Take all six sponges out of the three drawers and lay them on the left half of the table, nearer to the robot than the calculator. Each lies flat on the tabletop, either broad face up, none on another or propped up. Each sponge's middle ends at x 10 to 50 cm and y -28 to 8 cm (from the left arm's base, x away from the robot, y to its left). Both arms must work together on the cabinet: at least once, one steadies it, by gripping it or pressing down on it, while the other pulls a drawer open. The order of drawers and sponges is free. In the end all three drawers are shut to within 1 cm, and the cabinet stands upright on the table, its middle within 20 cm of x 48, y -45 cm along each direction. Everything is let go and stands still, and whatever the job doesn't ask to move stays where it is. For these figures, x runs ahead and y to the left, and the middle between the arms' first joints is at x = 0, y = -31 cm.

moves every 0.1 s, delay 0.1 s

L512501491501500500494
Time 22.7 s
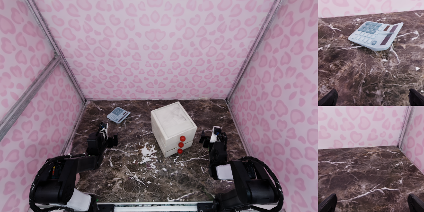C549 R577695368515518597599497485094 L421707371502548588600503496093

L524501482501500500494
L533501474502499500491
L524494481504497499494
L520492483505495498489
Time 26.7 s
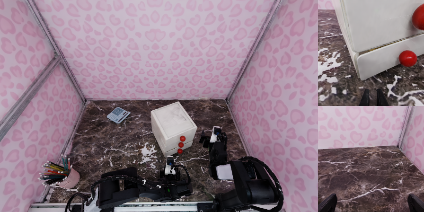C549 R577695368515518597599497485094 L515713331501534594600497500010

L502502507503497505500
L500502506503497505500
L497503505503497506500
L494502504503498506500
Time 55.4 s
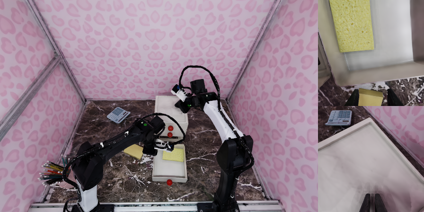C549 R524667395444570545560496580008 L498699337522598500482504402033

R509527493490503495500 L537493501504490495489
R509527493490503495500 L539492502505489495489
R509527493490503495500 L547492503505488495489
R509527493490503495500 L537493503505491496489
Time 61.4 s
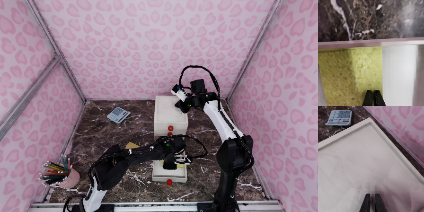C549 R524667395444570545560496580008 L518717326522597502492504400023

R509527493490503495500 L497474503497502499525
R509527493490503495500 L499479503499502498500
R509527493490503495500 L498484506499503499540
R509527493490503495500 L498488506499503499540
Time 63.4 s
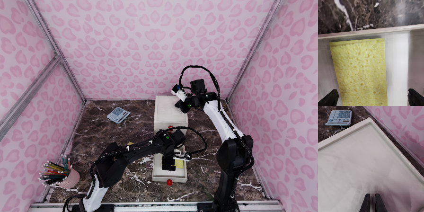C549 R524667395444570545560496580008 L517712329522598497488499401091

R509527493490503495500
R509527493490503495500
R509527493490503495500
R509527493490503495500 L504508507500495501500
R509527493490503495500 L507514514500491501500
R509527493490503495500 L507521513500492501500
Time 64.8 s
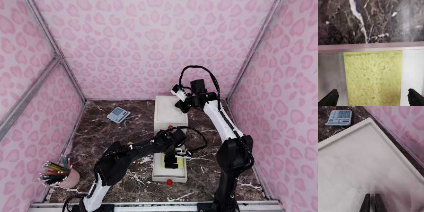C549 R524667395444570545560496580008 L521715333526597500494502400091

R509527493490503495500 L493523498498498505494
R509527493490503495500 L493521498498498505489
R509527493490503495500 L495514498499498504489
R509527493490503495500 L498505500500499502489
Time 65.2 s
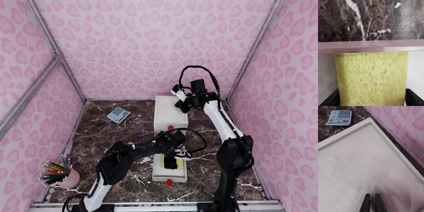C549 R524667395444570545560496580008 L520720333523597499496500400077

R509527493490503495500 L499503500500499501489
R509527493490503495500 L498502499499500501489
R509527493490503495500 L498502498499500501489
R509527493490503495500 L498502498499500501489
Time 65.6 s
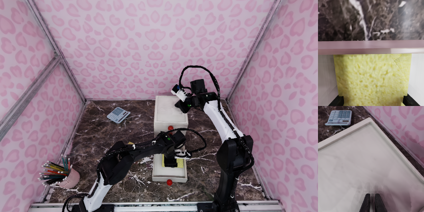C549 R524667395444570545560496580008 L520720333523597499496500400064

R509527493490503495500 L498502498499500501489
R509527493490503495500 L498502498499500501494
R509527493490503495500 L498502498499500501494
R509527493490503495500 L498478498499500501494
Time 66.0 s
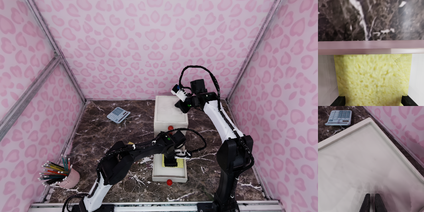C549 R524667395444570545560496580008 L520720333523597500497500400063

R509527493490503495500 L498455498499500501504
R509527493490503495500 L500432499
R509527493490503495500 L503416502
R509527493490503495500 L500434499
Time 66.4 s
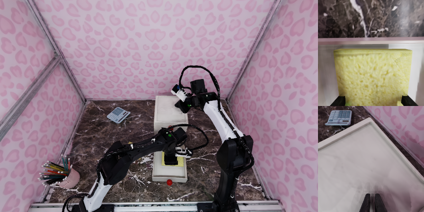C549 R524667395444570545560496580008 L520708334521598498497499400063

R509527493490503495500 L495459496
R509527493490503495500 L492480493
R509527493490503495500 L495482495
R509527493490503495500 L500481499502501497500
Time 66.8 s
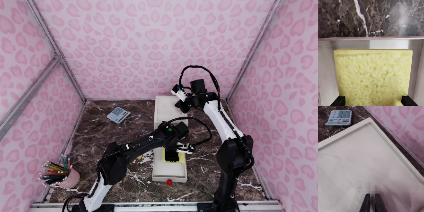C549 R524667395444570545560496580008 L519702333519598496497497400063

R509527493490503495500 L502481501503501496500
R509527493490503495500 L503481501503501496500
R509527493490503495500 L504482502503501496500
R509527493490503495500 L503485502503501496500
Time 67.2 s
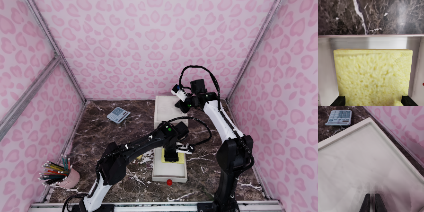C549 R524667395444570545560496580008 L518701333519598497497497400063

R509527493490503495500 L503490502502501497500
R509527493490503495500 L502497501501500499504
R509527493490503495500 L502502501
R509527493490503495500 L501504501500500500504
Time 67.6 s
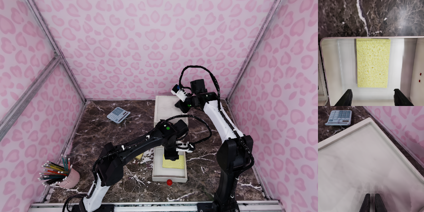C549 R524667395444570545560496580008 L519697333522598499497499400053

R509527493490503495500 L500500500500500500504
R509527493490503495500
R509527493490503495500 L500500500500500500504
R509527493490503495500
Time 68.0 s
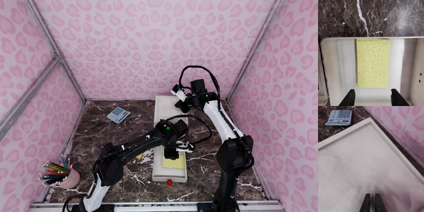C549 R524667395444570545560496580008 L519697333522598499497500400045

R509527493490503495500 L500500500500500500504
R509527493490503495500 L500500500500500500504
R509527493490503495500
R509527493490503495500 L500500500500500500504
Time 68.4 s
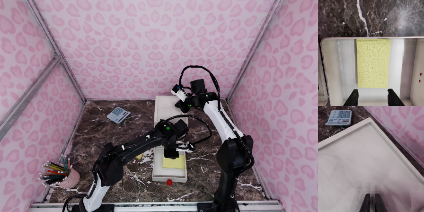C549 R524667395444570545560496580008 L519697333522598499497500400038

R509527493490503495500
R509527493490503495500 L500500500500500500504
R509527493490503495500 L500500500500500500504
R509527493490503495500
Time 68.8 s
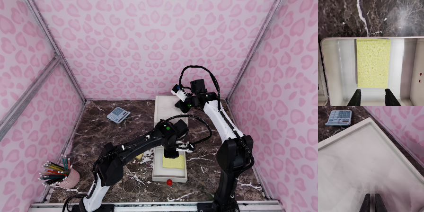C549 R524667395444570545560496580008 L519697333522598499497500400030

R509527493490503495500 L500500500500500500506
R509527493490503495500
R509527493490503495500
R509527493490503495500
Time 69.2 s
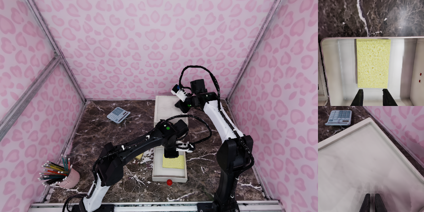C549 R524667395444570545560496580008 L519697333522598499497500400026

R509527493490503495500
R509527493490503495500 L501512499500501500540
R509527493490503495500 L502523499500501500540
R509527493490503495500 L502534498499502501540
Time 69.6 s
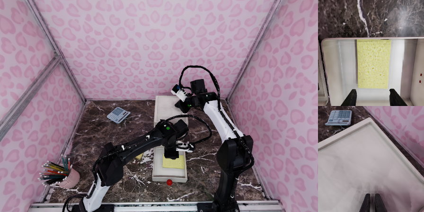C549 R524667395444570545560496580008 L519699333522597499497500400065

R509527493490503495500 L502539498499502501527
R509527493490503495500 L504539499500502500518
R509527493490503495500 L505540499500501500505
R509527493490503495500 L504536498
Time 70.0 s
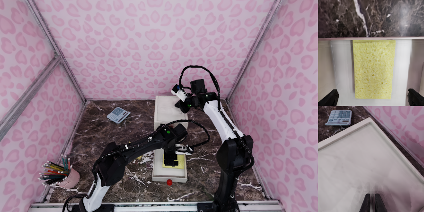C549 R524667395444570545560496580008 L519706333522598499496500400091

R509527493490503495500 L505533498
R509527493490503495500 L503532497
R509527493490503495500 L501533497
R509527493490503495500 L499531496498501503500
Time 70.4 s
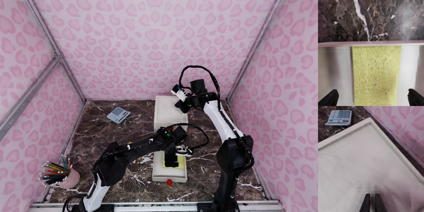C549 R524667395444570545560496580008 L521711334525597501496502400091

R509527493490503495500 L498530495497501503500
R509527493490503495500 L498529495497501503500
R509527493490503495500 L497530495497501504500
R509527493490503495500 L497531494497501504500
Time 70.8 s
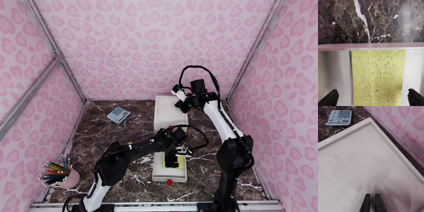C549 R524667395444570545560496580008 L521714334525597501496502400091

R509527493490503495500 L496531494497501504500
R509527493490503495500 L496528493497501504500
R509527493490503495500 L496524494497501504500
R509527493490503495500 L496522494497501504494
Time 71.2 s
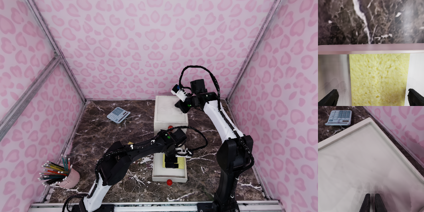C549 R524667395444570545560496580008 L521716334525597501496502400091

R509527493490503495500 L496522493497501504494
R509527493490503495500 L496522494497501504489
R509527493490503495500 L496522493497501504489
R509527493490503495500 L495520493497501504489
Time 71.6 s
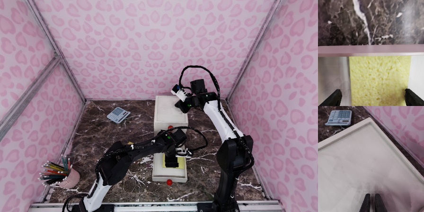C549 R524667395444570545560496580008 L521717334525597501496502400080

R509527493490503495500 L496513495498501503489
R509527493490503495500 L498505498499500501489
R509527493490503495500 L498503499499500501489
R509527493490503495500 L498503499499500501489
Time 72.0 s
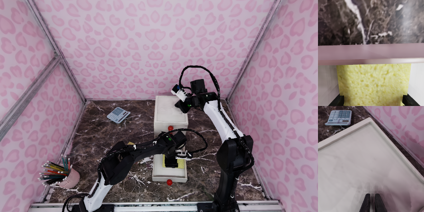C549 R524667395444570545560496580008 L521720333523597499495500400063

R509527493490503495500 L498503498499500501489
R509527493490503495500 L498503498499500501494
R509527493490503495500 L498503499499500501494
R509527493490503495500 L498503499499500501494
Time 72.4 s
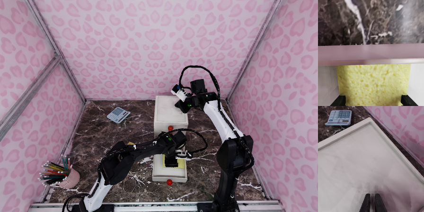C549 R524667395444570545560496580008 L521720333523597499495500400063

R509527493490503495500 L498503499499500501504
R509527493490503495500 L498503498
R509527493490503495500 L498503498
R509527493490503495500 L498503499
R509527493490503495500 L498503499
R509527493490503495500 L498503499
R509527493490503495500 L498503499
R509527493490503495500 L496491499
R509527493490503495500 L493479499
R509527493490503495500 L492461499
R509527493490503495500 L492444499
R509527493490503495500 L495427502
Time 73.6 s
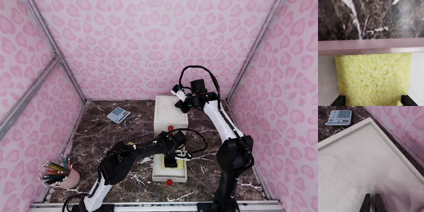C549 R524667395444570545560496580008 L518719331517598496495496400063

R509527493490503495500 L498416505503500495500
R509527493490503495500 L498429504503500494500
R509527493490503495500 L497446502503499495500
R509527493490503495500 L496462500503499495500
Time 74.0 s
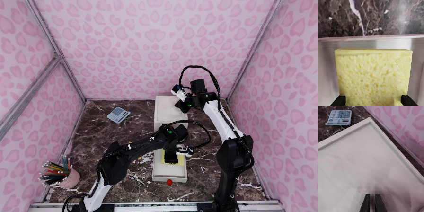C549 R524667395444570545560496580008 L518706332518598496494497400063

R509527493490503495500 L499469502503499495500
R509527493490503495500 L502469504504499494500
R509527493490503495500 L503469505504499493500
R509527493490503495500 L504470505504499493500
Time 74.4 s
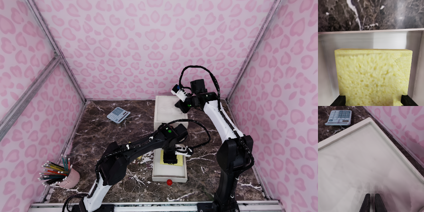C549 R524667395444570545560496580008 L517704331517598495494496400063

R509527493490503495500 L504475505504500494500
R509527493490503495500 L504485503502500496500
R509527493490503495500 L502497501
R509527493490503495500 L500505500
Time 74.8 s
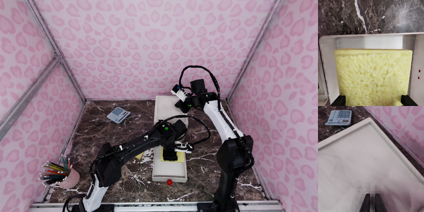C549 R524667395444570545560496580008 L518696332523597499495500400063

R509527493490503495500 L499506500
R509527493490503495500 L500506500
R509527493490503495500 L500506500
R509527493490503495500 L500506500
R509527493490503495500 L500506500
R509527493490503495500 L500506500
R509527493490503495500 L500506500
R509527493490503495500 L500505500
R509527493490503495500 L500504500
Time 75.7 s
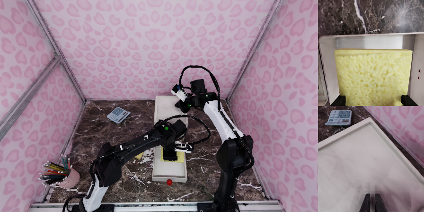C549 R524667395444570545560496580008 L518697332522597498495499400063

R509527493490503495500
R509527493490503495500
R509527493490503495500
R509527493490503495500
R509527493490503495500 L486500505
R509527493490503495500 L472501510
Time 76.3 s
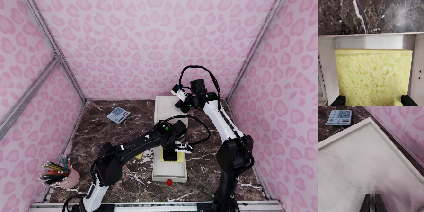C549 R524667395444570545560496580008 L517698332522598497494499400063

R509527493490503495500 L459501513501499500500
R509527493490503495500 L467490512503499498500
R509527493490503495500 L472481512505500495500
R509527493490503495500 L472481513505501494500
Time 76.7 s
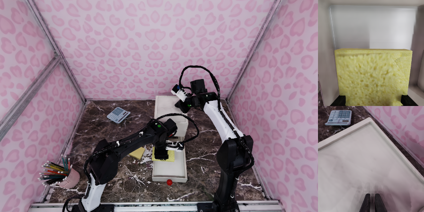C549 R524667395444570545560496580008 L505702336518598495498495400063

R509527493490503495500 L464487512503502496500
R509527493490503495500 L470489510503501497500
R509527493490503495500 L470490511503501497500
R509527493490503495500 L469490510503502497500
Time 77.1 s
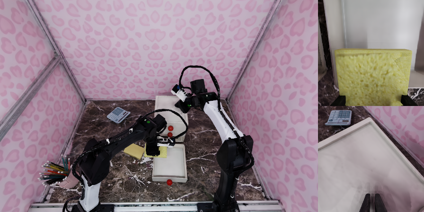C549 R524667395444570545560496580008 L493701341519598496500496400063

R509527493490503495500 L463489510503502497500
R509527493490503495500 L469488509503502497500
R509527493490503495500 L469489509503502497500
R509527493490503495500 L469490508503503497500
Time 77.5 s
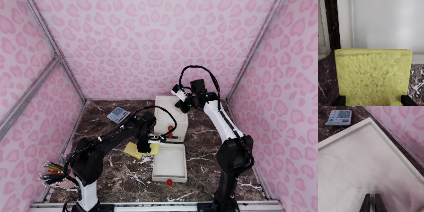C549 R524667395444570545560496580008 L482701345520598497500497400063

R509527493490503495500 L463492508502502497500
R509527493490503495500 L469491507503502498500
R509527493490503495500 L469491509503502498500
R509527493490503495500 L469492509503503498500
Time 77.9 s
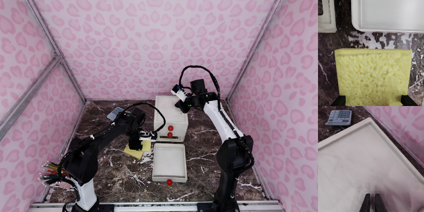C549 R524667395444570545560496580008 L472702349520598497501497400063

R509527493490503495500 L464494511502502498500
R509527493490503495500 L470494508502502498500
R509527493490503495500 L471495510502502498500
R509527493490503495500 L472498511501503498500
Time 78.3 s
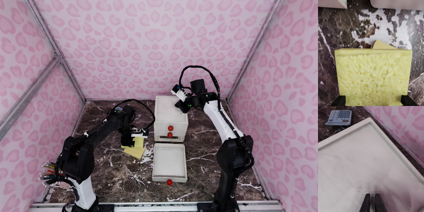C549 R524667395444570545560496580008 L461702354521598499502498400063

R509527493490503495500 L468500514501503498500
R509527493490503495500 L473501512
R509527493490503495500 L475504515
R509527493490503495500 L477505518500503499500
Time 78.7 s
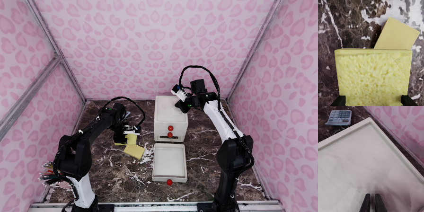C549 R524667395444570545560496580008 L449703359522598500503500400063

R509527493490503495500 L473507523
R509527493490503495500 L477505517
R509527493490503495500 L478506517499501500500
R509527493490503495500 L479506519
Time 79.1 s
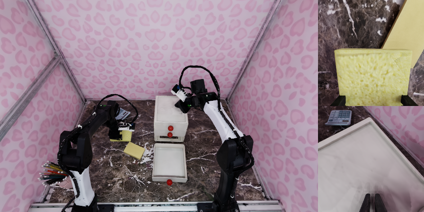C549 R524667395444570545560496580008 L440706367522598501503500400063

R509527493490503495500 L476508525
R509527493490503495500 L479507518
R509527493490503495500 L479511515
R509527493490503495500 L480513515
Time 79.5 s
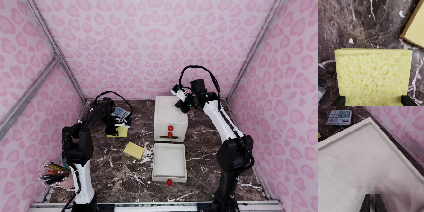C549 R524667395444570545560496580008 L433710375522598502503501400063

R509527493490503495500 L479516520498501499500
R509527493490503495500 L484523512
R509527493490503495500 L492527502
R509527493490503495500 L501525496
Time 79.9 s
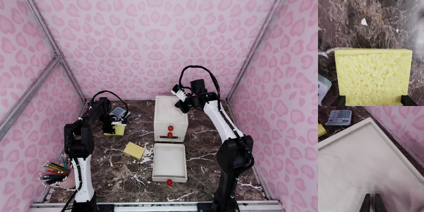C549 R524667395444570545560496580008 L426717381522598501504500400063

R509527493490503495500 L504525496
R509527493490503495500 L505518497
R509527493490503495500 L505511498
R509527493490503495500 L504505498499501499528
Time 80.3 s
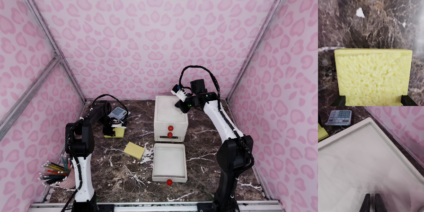C549 R524667395444570545560496580008 L425722381522598500503500400063

R509527493490503495500 L504503497499501499528
R509527493490503495500 L504503496498501499518
R509527493490503495500 L505503495
R509527493490503495500 L504503495
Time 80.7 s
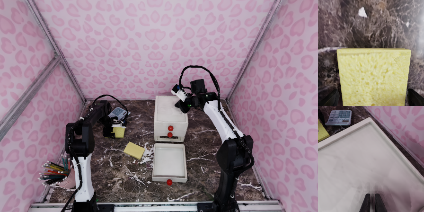C549 R524667395444570545560496580008 L426722381522598501503501400090

R509527493490503495500 L504503495
R509527493490503495500 L503487495
R509527493490503495500 L502471496
R509527493490503495500 L501456498
R509527493490503495500 L499444502
